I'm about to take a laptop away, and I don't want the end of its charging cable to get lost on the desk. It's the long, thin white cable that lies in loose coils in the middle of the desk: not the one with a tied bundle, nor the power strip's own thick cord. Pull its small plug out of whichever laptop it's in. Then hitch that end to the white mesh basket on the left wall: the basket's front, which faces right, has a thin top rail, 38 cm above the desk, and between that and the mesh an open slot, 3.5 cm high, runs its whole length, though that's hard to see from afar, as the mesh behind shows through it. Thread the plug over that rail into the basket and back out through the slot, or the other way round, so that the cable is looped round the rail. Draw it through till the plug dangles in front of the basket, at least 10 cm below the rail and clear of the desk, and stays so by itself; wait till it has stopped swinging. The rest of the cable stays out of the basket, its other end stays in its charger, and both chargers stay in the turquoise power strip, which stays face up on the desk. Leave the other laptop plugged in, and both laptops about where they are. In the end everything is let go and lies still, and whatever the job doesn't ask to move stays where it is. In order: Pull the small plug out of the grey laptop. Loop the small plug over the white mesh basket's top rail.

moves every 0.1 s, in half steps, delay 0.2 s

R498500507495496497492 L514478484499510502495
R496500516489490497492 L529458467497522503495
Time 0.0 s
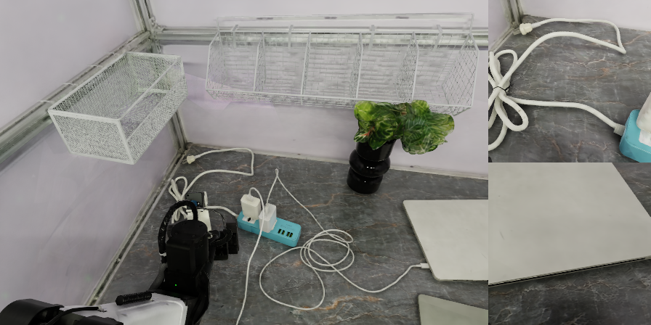C543 R630644303528546584596494472093 L470633349501539592600500499093

R496498522484486494495 L539436454497530505500
R493494529482484494492 L548430448498536507494
R489498528480482493492 L553446444490538509494
R487504522478480494495 L554458448486538510500
R485506521476480494491 L564460454486540510494
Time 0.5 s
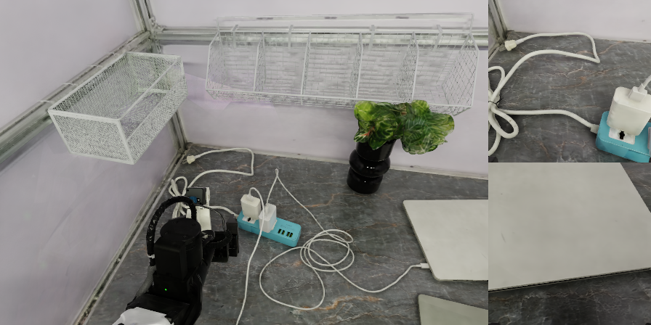C543 R630643307526551582597489476080 L475622342512537592599501487085

R483510523474478495492 L573458456489542511494
R484512519476480496500 L566468461490538509500
R482516519476478496491 L572476468492538508495
R482516517474478495491 L580482474494538508495
R482512517476478496495 L582480480496536507500
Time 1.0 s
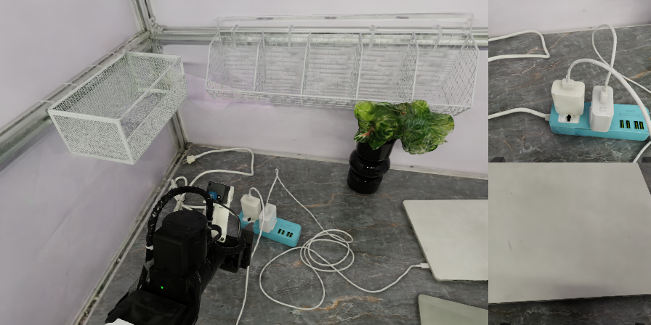C543 R630642312521559578598483486069 L487615334531544584593504464077

R482508519476478496492 L586484487498536507494
R482510517476478496492 L585488494498534507494
R480514518476480496495 L590492496500534506500
R480514518476478496491 L595490497499536504494
R479512516474478497492 L596486497501536504494
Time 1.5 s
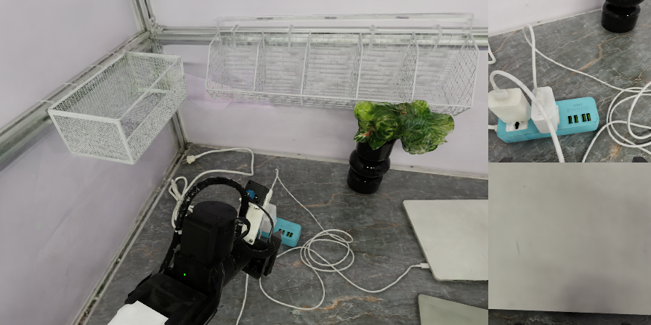C543 R629642316516567573598478499055 L503615331546551573583505444068

R482510517476478496500 L595484499501536504500
R481508515476478496491 L596484497501536502494
R481510513474478497491 L596488497501536502494
R481512513474480497495 L596490495501536502500
R481512513474480497492 L595496493501538504495
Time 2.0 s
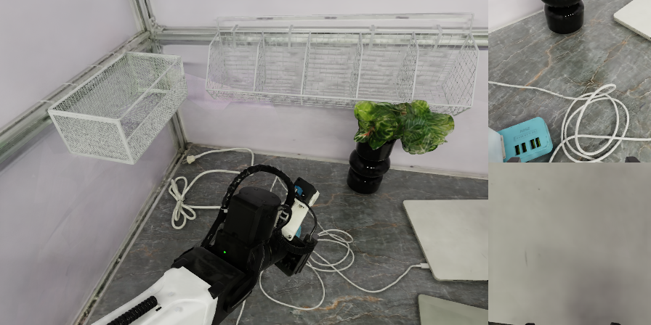C543 R627643321512574566596475511042 L521617330559555559568506427058

R480514512472478497492 L595502493499538504495
R482514511474480497495 L589504493499536502500
R484512510474480497491 L589512491499538502494
R482512509472480497492 L588520489499540502494
R482512509472480497500 L584520490499538502500
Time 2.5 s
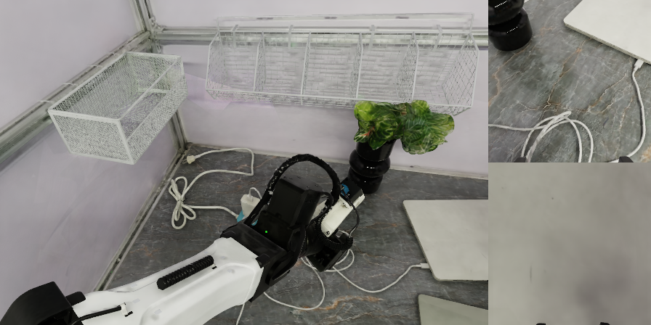C543 R626643326509582557593473525028 L540621329569559542549505413050

R483512507472480495492 L582528490499540502494
R485514504472480495492 L582532488499540502494
R486514502472482495495 L580534489499540502500
R486514502472482495492 L577542486497540503494
R488514501471482493492 L574544484497540503494
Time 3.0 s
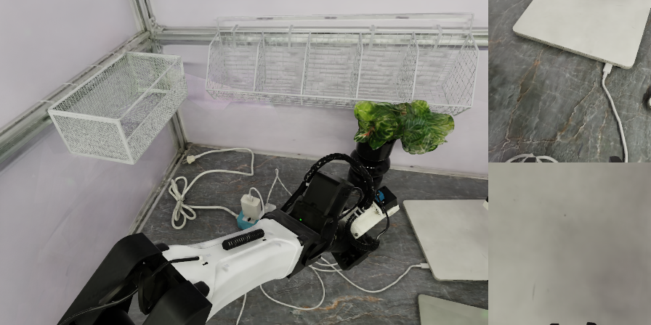C543 R624642331506587549589474537017 L554628329574563526531504405041

R488514501471482493500 L569544486496538501500
R490514492476486496500 L552530484496530501500
R491516488476488496492 L543526484496528501495
R490514486479490497492 L540518485498524501495
R490512494481490497500 L541516489498524499500
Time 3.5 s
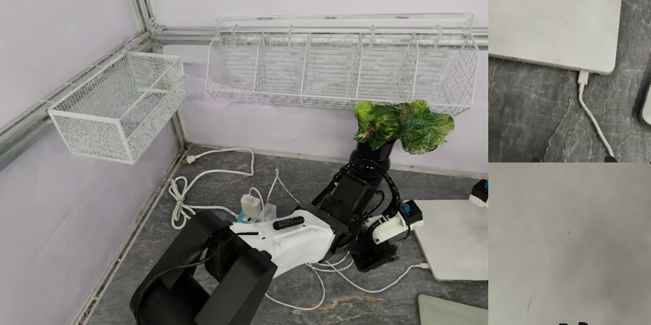C543 R623643335505591540585475547004 L566639328575566510512501401035

R490512492483490498500 L534520487498520501500
R492512492483492498500 L527520484496518501500
R493512489485492498500 L523516486496516501500
R494512491485494500500 L522512488496516499500
R491512490485494500500 L522510490498514499500
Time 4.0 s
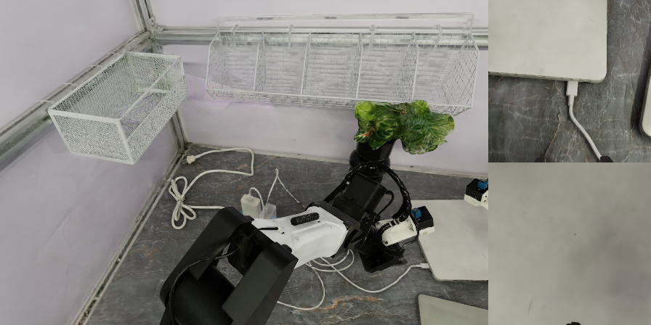C543 R623643336505594535582476552000 L571643328575566502502501400031

R492510492487494499500 L522512488498514499500
R492512492487494499500 L522512488498514499500
R491510490487494499500 L518508489498512499500
R493510489490496501500 L511502489498510499500
R493510488490496501500 L508500490498508499500
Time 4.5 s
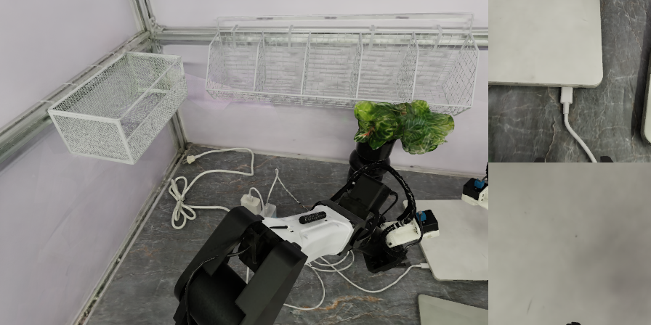C543 R623643337505595532581477554000 L574645327575567498497500400031

R493510488492496500500 L508498492498506499500
R493510489492496500500 L510498491498506499500
R495510491492498500500 L509498494
R497508495 L504502493
R499504496 L501504496
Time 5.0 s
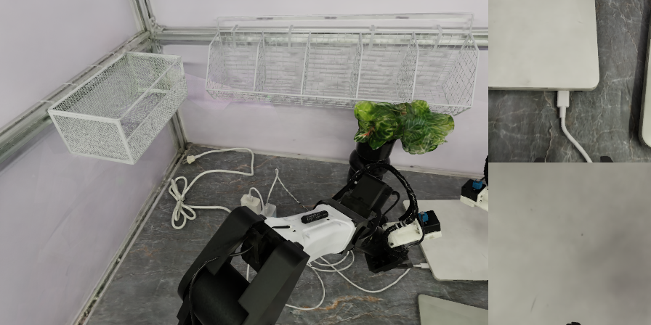C543 R622643336505595530580478556000 L575645327575566496495500400031

hold
hold
hold
hold
hold
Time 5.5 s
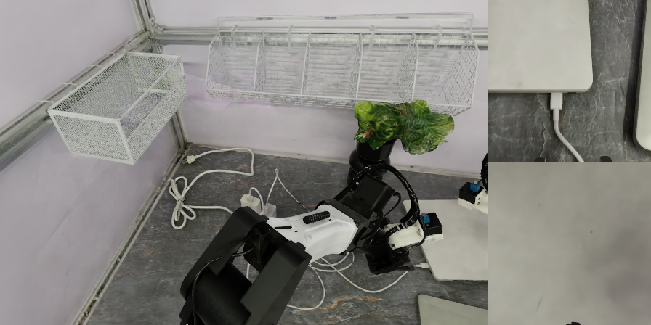C543 R622645335505596527580480557000 L575645326574566494493499400031

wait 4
R501516502 L522518506
R501532502 L542534511
R501538502 L544538511
R499546496 L541542506
R499546496 L535532507
R499544496 L535520513501494498500
R499536498 L525514514502492499500
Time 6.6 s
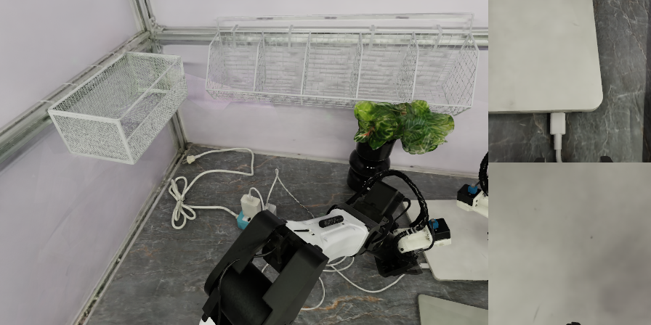C543 R622647336505596528580479557000 L582652327574567492491498400031

R499536496 L520514511502492499500
R499536496 L520514511502494499500
R498540494 L519514509
R498534492 L513512509
R498528492 L510512508
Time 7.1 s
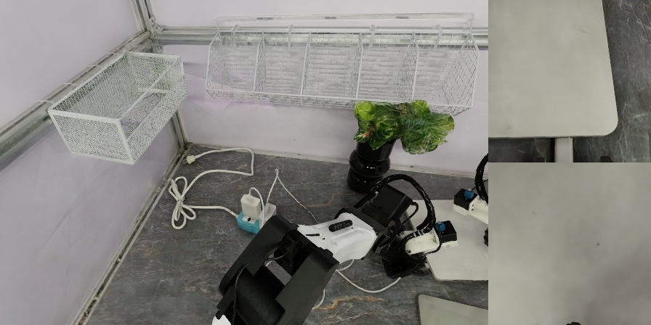C543 R622651336505596529580479556000 L587655327575566492491498400031

R498522492 L513510509502494499500
R498520494 L515514508502494499500
R498520492 L514516507
R498520492 L509516504
R498518492 L505516503499494504500
